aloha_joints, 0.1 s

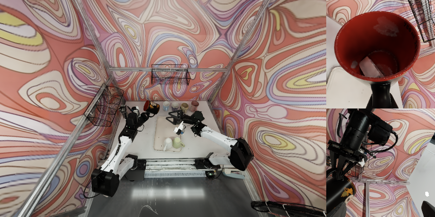R joints 37 78 50 42 -48 -92, 240 24 377, 8 98 17, -23 -15 96, 92. L joints -11 55 43 -4 17 -53, 333 187 285, 84 -46 -28, -5 -58 82, 16. Camera -121 71 903, 63 -1 -77, -1 -100 1
[-0.194, 0.958, 0.748, -0.065, 0.292, -0.929, 0.17, 0.638, 1.353, 0.872, 0.736, -0.836, -1.605, 1.00]

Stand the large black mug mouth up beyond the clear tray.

[-0.103, 1.039, 0.791, -0.023, 0.381, -0.776, 0.00, 0.677, 1.307, 0.841, 0.454, -0.741, -1.647, 1.00]
